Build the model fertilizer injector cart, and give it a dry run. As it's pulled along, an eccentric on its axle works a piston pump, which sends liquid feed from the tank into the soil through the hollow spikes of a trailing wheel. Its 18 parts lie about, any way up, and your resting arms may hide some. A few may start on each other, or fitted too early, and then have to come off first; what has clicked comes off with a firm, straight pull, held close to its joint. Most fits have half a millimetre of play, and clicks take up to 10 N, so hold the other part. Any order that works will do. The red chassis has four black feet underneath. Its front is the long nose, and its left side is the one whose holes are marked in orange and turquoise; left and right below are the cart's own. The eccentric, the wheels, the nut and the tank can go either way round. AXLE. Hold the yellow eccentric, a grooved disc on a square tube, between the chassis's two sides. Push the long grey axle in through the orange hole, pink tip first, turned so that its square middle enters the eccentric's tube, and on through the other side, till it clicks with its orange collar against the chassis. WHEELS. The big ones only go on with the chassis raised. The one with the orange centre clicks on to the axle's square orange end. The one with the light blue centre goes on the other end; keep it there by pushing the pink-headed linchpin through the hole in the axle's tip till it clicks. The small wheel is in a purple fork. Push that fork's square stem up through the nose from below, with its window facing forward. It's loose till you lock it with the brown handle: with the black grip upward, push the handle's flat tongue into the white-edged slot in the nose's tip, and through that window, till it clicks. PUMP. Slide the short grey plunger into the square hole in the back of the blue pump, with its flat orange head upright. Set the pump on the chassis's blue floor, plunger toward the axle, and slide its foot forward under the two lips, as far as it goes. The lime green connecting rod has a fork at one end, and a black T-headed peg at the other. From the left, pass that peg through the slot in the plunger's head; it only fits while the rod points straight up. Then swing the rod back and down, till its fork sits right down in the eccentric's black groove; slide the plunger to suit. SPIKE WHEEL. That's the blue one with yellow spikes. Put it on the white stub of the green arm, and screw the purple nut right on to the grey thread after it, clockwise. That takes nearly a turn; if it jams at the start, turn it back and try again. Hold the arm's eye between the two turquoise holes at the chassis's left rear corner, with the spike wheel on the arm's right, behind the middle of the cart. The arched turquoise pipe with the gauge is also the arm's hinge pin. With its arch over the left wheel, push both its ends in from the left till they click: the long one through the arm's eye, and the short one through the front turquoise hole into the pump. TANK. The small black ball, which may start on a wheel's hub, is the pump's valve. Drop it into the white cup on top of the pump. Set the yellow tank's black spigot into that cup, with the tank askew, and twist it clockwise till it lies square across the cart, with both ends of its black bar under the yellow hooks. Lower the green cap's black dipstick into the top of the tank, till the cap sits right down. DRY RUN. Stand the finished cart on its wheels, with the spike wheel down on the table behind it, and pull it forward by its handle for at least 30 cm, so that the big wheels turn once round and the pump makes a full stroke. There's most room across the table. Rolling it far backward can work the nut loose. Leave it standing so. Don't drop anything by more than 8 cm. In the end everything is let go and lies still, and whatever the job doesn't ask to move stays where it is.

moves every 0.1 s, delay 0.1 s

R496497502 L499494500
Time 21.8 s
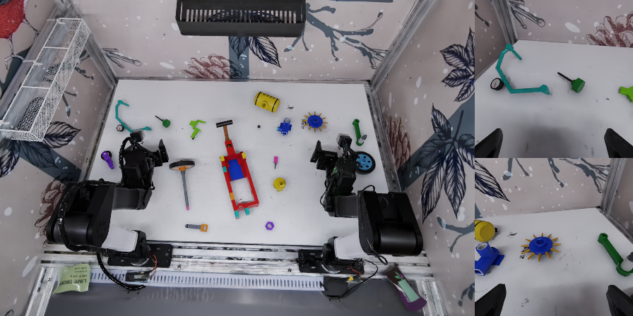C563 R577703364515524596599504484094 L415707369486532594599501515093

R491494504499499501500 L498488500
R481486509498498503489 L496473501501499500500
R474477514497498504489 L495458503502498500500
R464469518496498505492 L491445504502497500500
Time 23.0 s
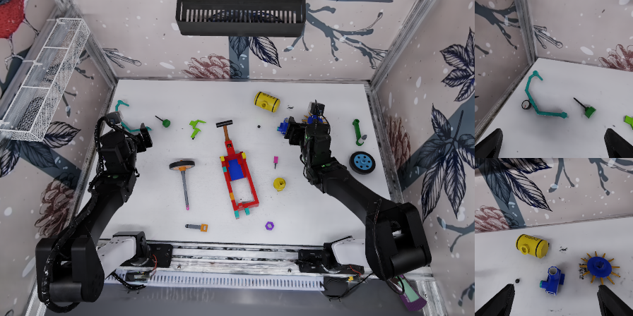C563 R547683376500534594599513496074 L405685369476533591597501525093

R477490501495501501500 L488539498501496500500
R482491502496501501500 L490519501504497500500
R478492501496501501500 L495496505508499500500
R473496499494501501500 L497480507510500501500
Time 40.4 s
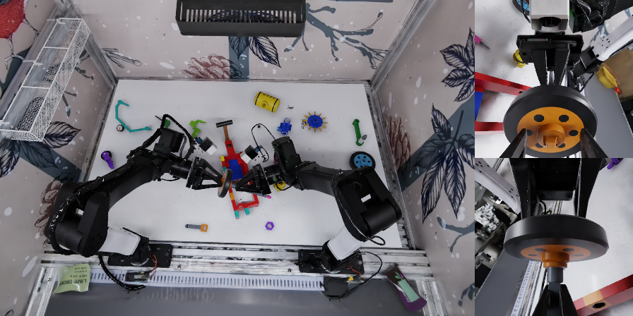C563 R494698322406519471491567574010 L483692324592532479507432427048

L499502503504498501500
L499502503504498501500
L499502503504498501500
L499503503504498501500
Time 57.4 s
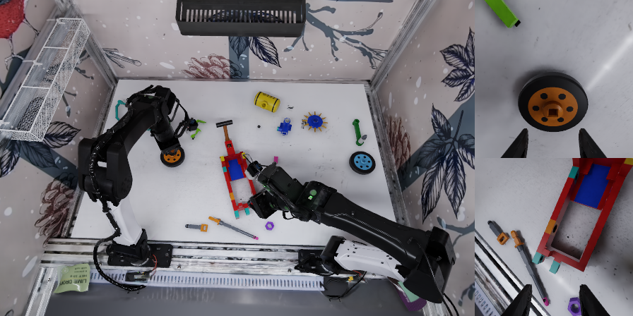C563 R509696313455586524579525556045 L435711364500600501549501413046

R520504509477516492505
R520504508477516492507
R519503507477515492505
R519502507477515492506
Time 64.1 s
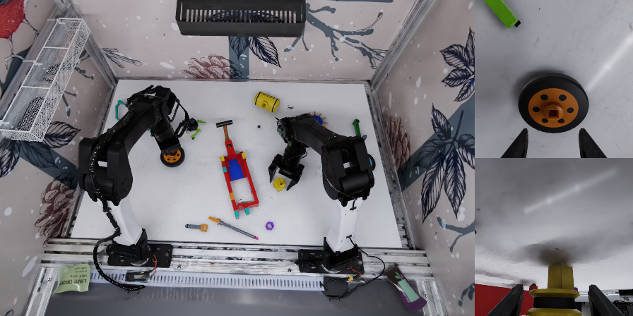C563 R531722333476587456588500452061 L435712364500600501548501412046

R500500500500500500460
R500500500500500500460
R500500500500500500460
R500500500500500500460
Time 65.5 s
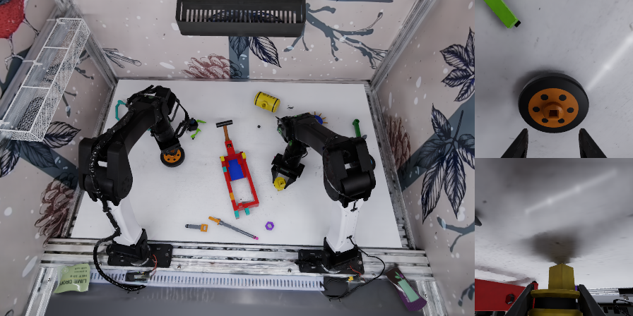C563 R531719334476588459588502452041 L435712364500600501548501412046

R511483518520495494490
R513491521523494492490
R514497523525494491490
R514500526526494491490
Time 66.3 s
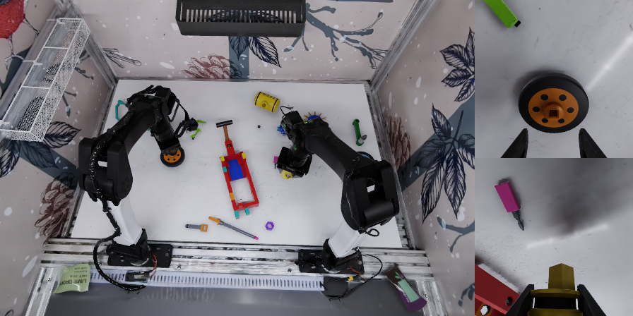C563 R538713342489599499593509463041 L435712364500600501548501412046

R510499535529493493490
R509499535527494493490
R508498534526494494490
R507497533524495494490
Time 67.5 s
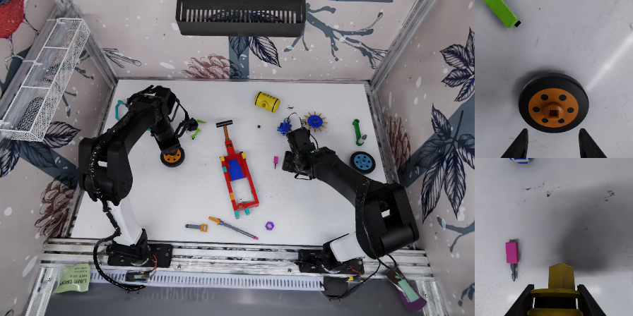C563 R545717352500590543598509481041 L435712364500600501548501412046

R503492525517498497490
R504491525517498497490
R504491525517499497490
R504490525517499497490
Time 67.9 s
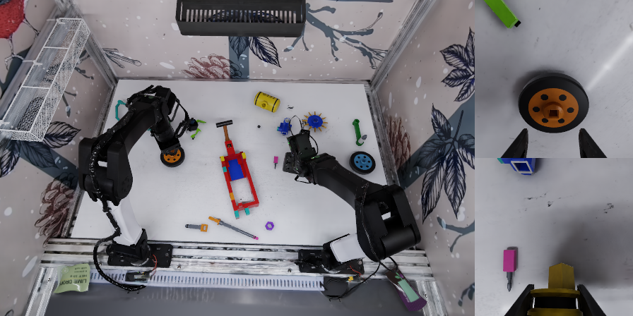C563 R546718354501586550598508484041 L435712364500600501548501412046

R504490525517499497490
R505490524517499497490
R504489525517499498490
R505488525517499498490
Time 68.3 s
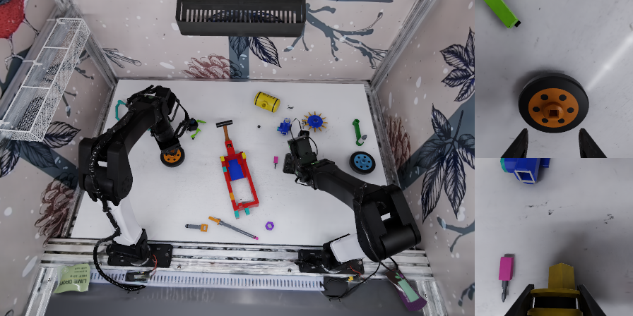C563 R546720356501582557599507488041 L435712364500600501548501412046

R505488525517500498490
R505488525517500498490
R505489524517500497490
R506489524517500497490
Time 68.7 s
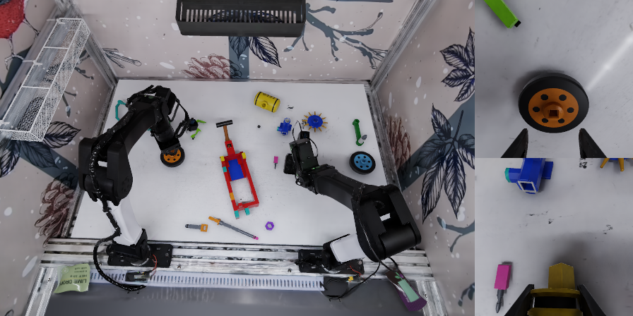C563 R547720358501577564599507491041 L435712364500600501548501412046

R506491524517500497490
R506492523516500497490
R506493523516500497490
R506493523516500497490
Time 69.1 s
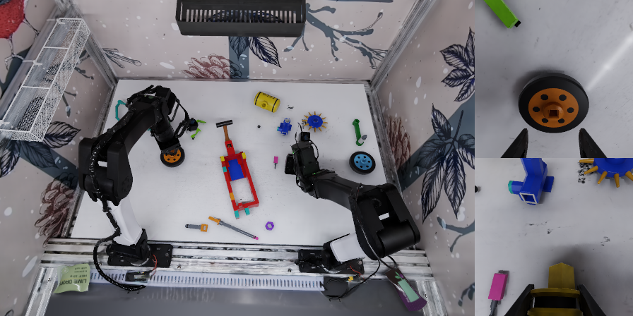C563 R548721360501571571600505493041 L435712364500600501548501412046

R506492523516500497490
R506491522516500498490
R506490522516500498490
R506490521516500498490
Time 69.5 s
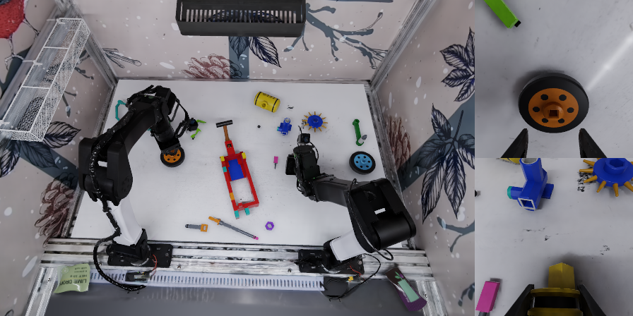C563 R550722362501565576600504496041 L435712364500600501548501412046

R505490521516500498490
R505490521516500498490
R505489521517500498490
R505488518514501498490
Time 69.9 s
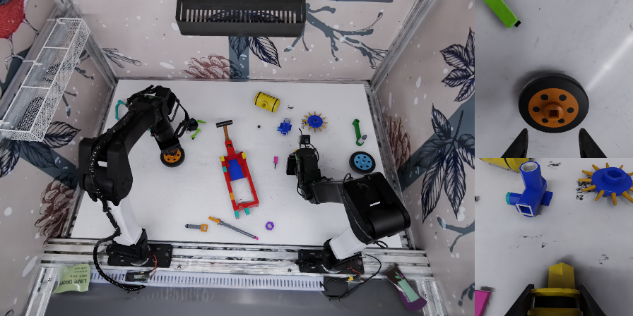C563 R551723365501558581600502498041 L435712364500600501548501412046

R504488515511501499490
R504488512509501499490
R504489511508502499490
R504491510507502499490
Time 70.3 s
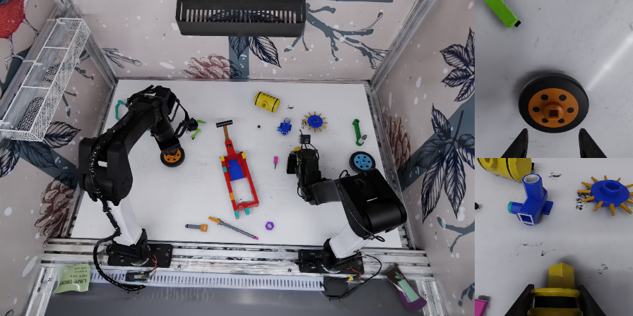C563 R551722366500555584600501499041 L435712364500600501548501412046

R504492510506502500490
R504493509506502500490
R502493507505502500490
R500493505504501500490
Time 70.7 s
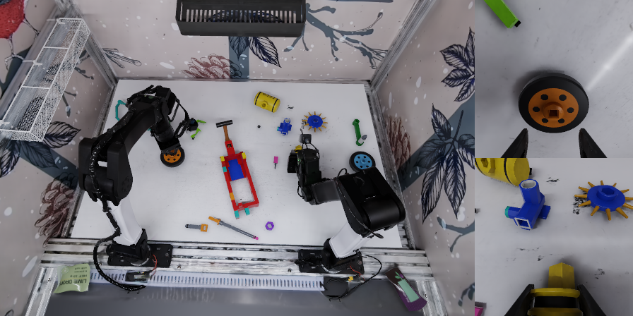C563 R552722368502552586600500497041 L435712364500600501548501412046

R500495503
R500497502
hold
hold
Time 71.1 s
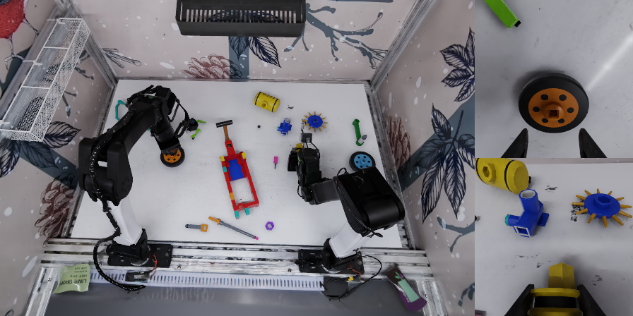C563 R552720369502550587600500497041 L435712364500600501548501412046

hold
R499503500
R500506500
R500508500
R500508500
R500507499501499501490
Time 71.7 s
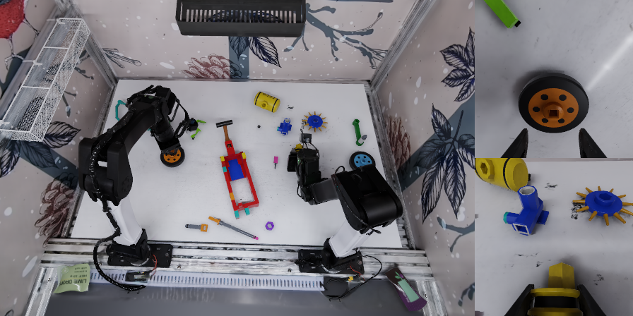C563 R552722369503550586600500497041 L435712364500600501548501412046

R500505499
R500504498
R500503498
R500502498
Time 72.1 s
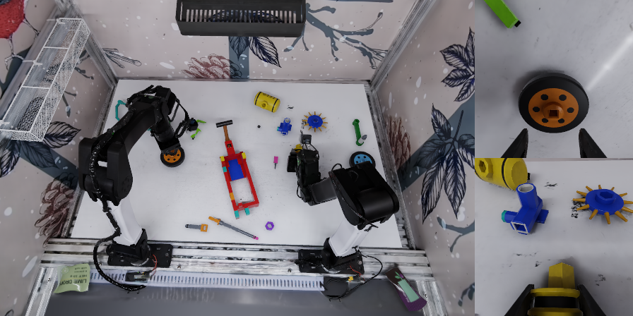C563 R552723369502549587600501497041 L435712364500600501548501412046

R500503497
R499504497
R499503498
R499502499
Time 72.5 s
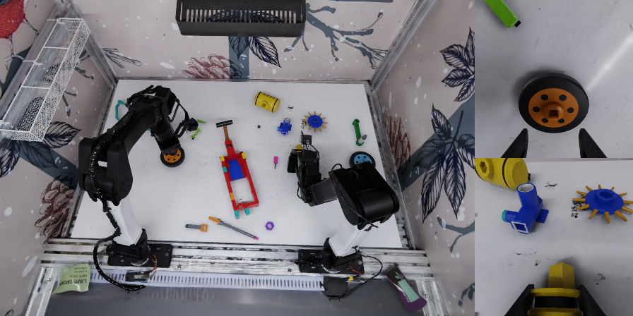C563 R552723369502549587600501497041 L435712364500600501548501412046

hold
hold
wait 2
R500501500500500499522
R500501500500500499522
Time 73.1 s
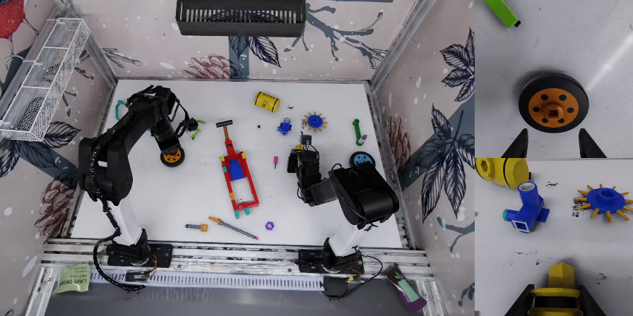C563 R552723369501549587600501498042 L435712364500600501548501412046

R500501500500500500520
hold
hold
hold
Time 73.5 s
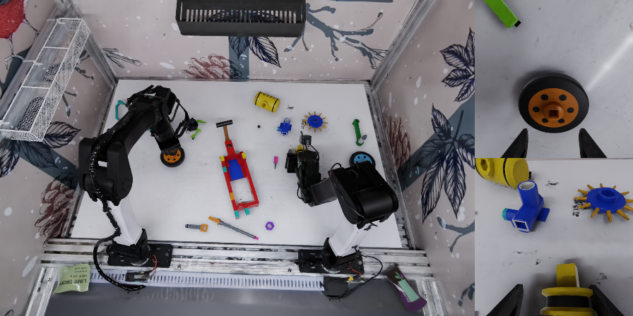C563 R552724369501549587600501498061 L435712364500600501548501412046

R500497495
R500495490
R501488481
R500479475
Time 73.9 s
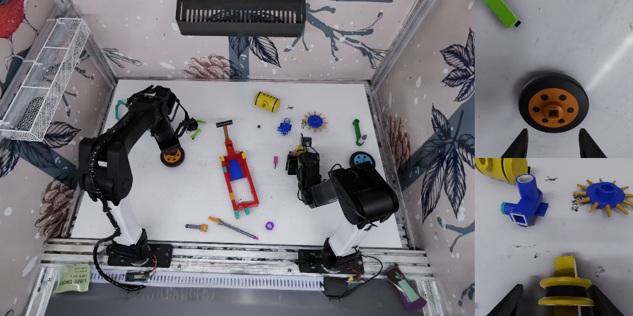C563 R553724365501550586600500498061 L435712364500600501548501412046

R499475470
R500478468
R501486475494503500495
R501491482490504499495
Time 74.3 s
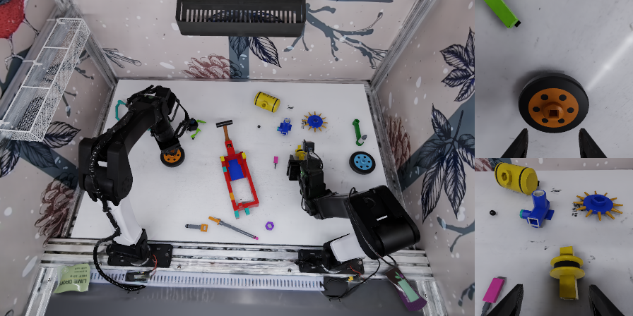C563 R551714357499546589600502500060 L435712364500600501548501412046

R498497491485504499479
R495498497483504499482
R492501500478504500486
R490505499475505500495
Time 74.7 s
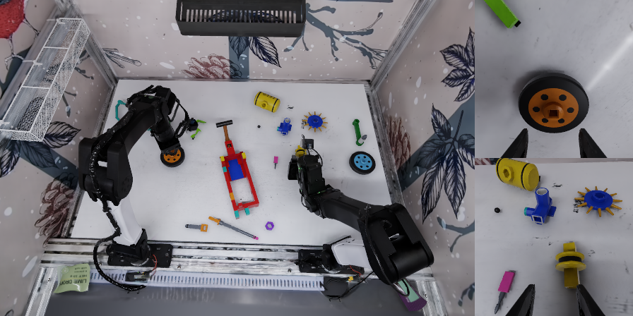C563 R548712358501556583600502498038 L435712364500600501548501412046

R489509498471505500500
R488516494469504500500
R488518491467504500500
R488516489467503500500
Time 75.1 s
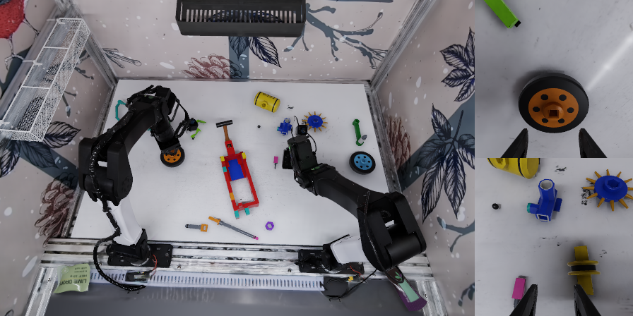C563 R544712362503574567600503493035 L435712364500600501548501412046

R487513489468503500500
R487511488468503500500
R488510486468504500500
R488509485468504500500
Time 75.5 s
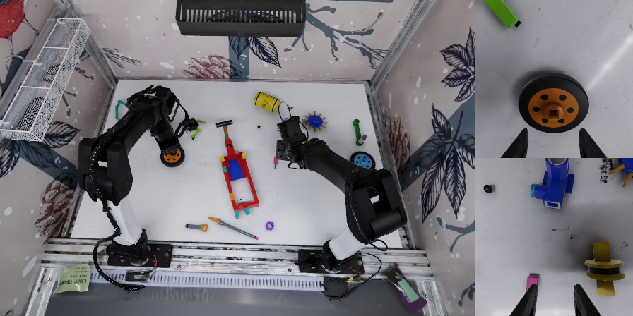C563 R538714365502589545599503490035 L435712364500600501548501412046

R494507482475503500500
R496506481476503499500
R498504481477503499500
R495502487478503499500
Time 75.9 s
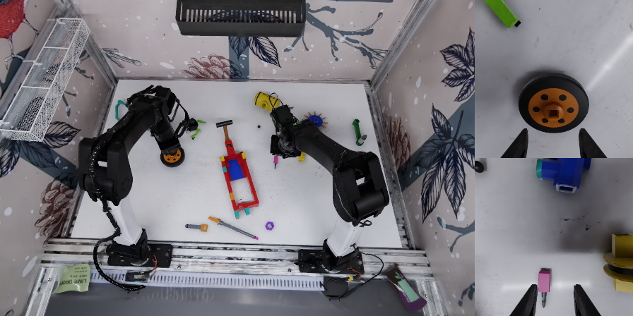C563 R535716365501596526599502488035 L435712364500600501548501412046

R498501487483503499500
R499500485483503499500
R500500484483503499500
R497499488482503499500
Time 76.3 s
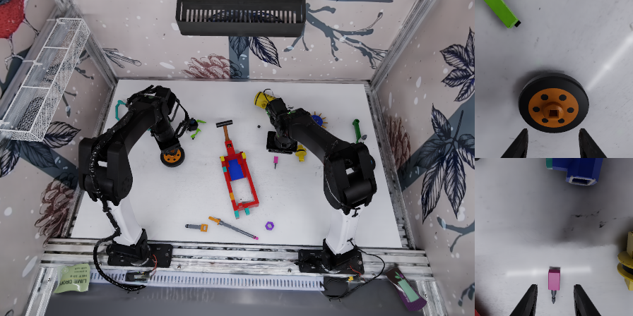C563 R532717366500599515599502487035 L435712364500600501548501412046

R499500488482503499500
R502499486485502498500
R505498484488502498500
R506497483491502498500
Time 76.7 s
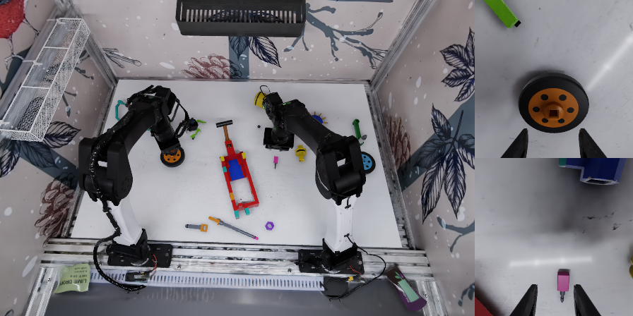C563 R530718367499600506599502486035 L435712364500600501548501412046

R506496486493502498500
R505496489494502498500
R505496490495502498500
R505497491495502498500
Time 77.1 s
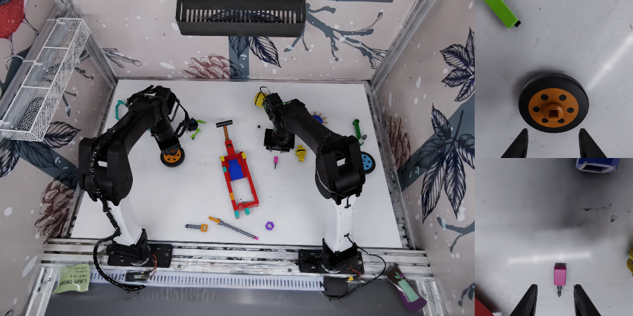C563 R530717365500600503599501485035 L435712364500600501548501412046

R504499492496501499500
R503500494
R501500497
hold
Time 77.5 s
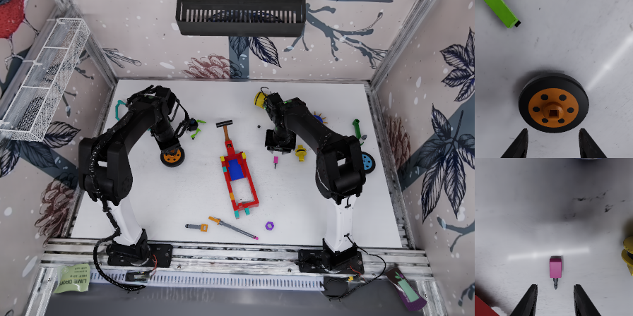C563 R532717363501600500599499484035 L435712364500600501548501412046

hold
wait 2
R499505501
R499509501
R499515501
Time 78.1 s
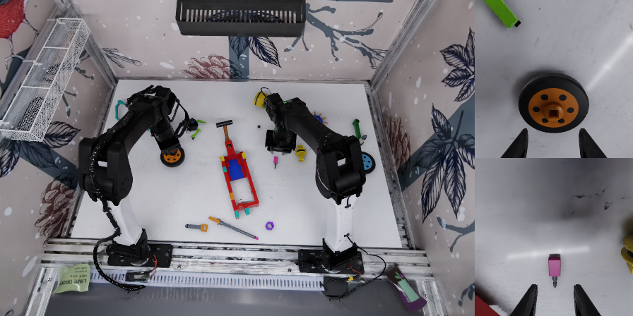C563 R531717363501600499599499484035 L435712364500600501548501412046

R500520500
R500522499
R500517499
R499514501
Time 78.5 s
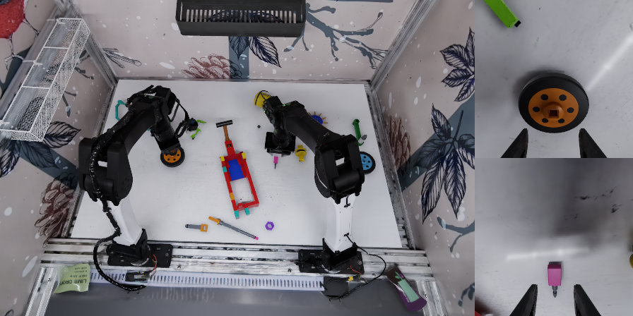C563 R532721363501600499599499484035 L435712364500600501548501412046

R499513501
R500514500
R500515499
R500514499
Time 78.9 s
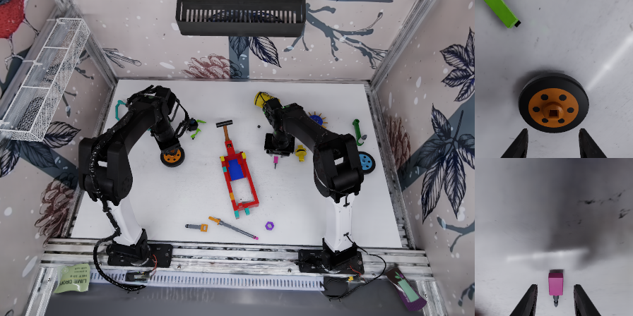C563 R531724363501600499599499484035 L435712364500600501548501412046

R500513499
R501510499
R501508498
R501507498
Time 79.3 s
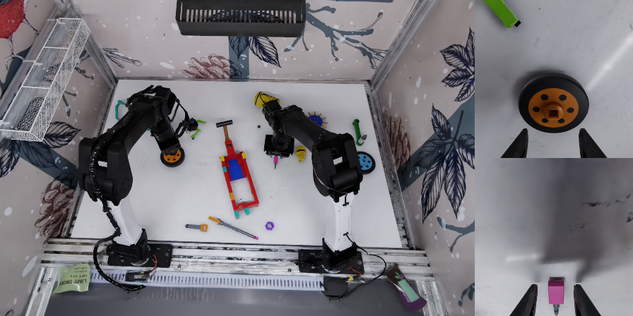C563 R531725364500600500599500484035 L435712364500600501548501412046

R501507498
R501506498
R501506498
R501505498
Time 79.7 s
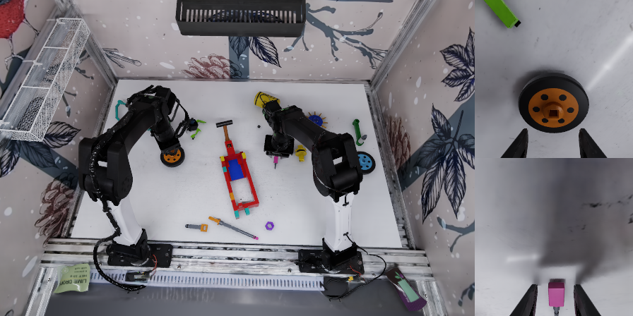C563 R531726363500600500599499484035 L435712364500600501548501412046

R500503499
hold
hold
hold
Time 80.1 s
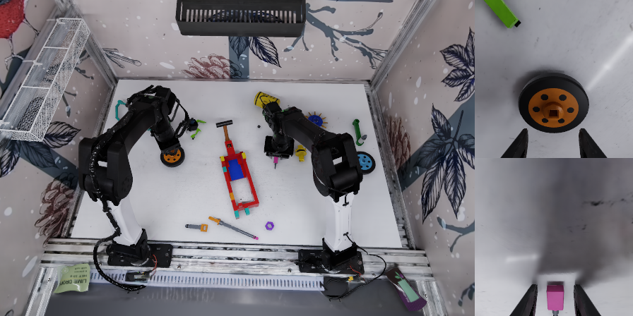C563 R531727363500600500599500484035 L435712364500600501548501412046

hold
hold
R500500499500499499465
R500500500500499499465
R500500500500500500487
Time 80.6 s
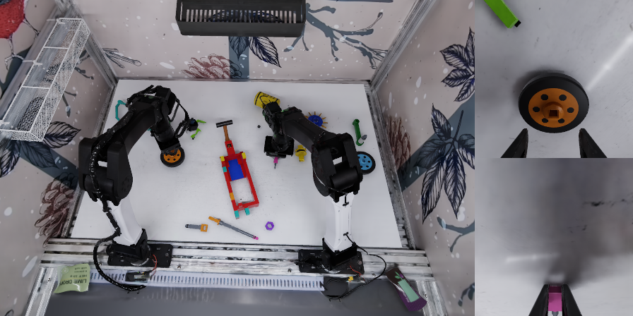C563 R531727363500600500599500484014 L435712364500600501548501412046

R501500500500500500487
R500500500500500500487
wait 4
R500494500
R500489499
R504478499499496500490
R507467500500492500490
R511460502501484501490
R515458502502478501490
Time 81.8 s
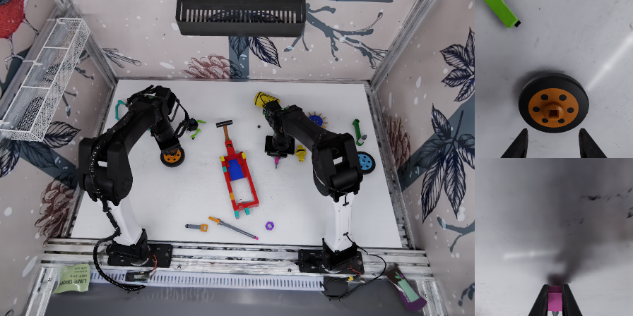C563 R533724363501600497599499490014 L435712364500600501548501412046

R519456500502474501490
R519454500503472501490
R518454500503471502490
R518454499503470502490
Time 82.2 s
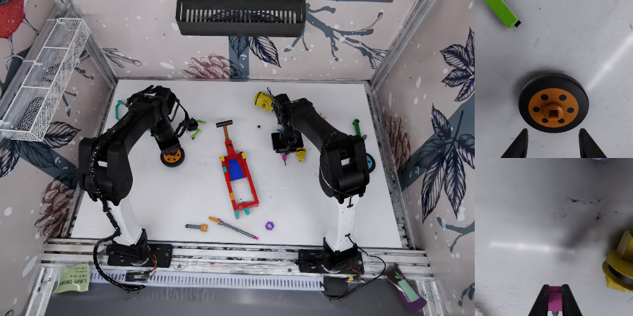C563 R539716363501600496599499513014 L435712364500600501548501412046

R518456498503470501490
R518457497503469501490
R518461496503469501490
R518464496503469501490
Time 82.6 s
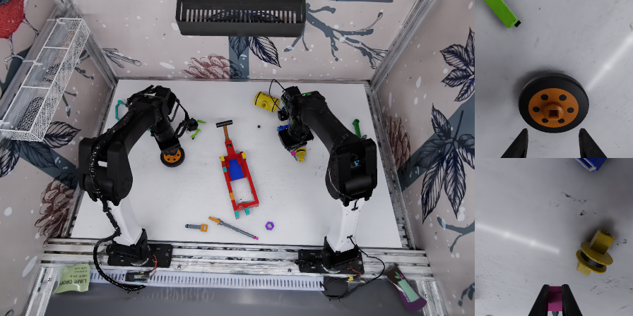C563 R544708362501600497592501539014 L435712364500600501548501412046

R519470496503470501490
R518474496503470501490
R518478496503470501490
R517480495503469501490
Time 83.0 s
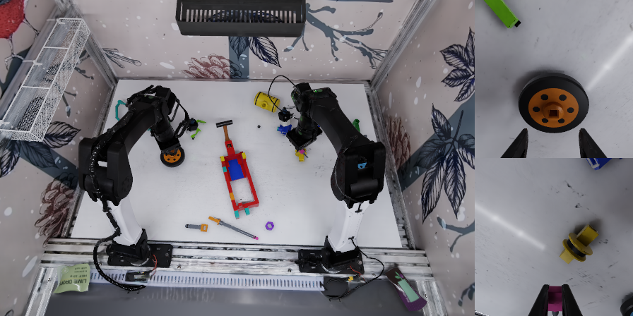C563 R550705362501600496579502562014 L435712364500600501548501412046

R517483493503469501490
R517485491503469501490
R517487492503469501490
R517487494503469501490
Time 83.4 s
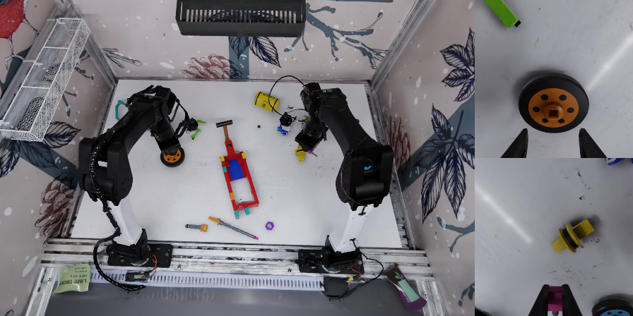C563 R556704359501600496559503581014 L435712364500600501548501412046

R516490495504469501490
R515494495504470501490
R515499495504470501490
R515503497505470501490
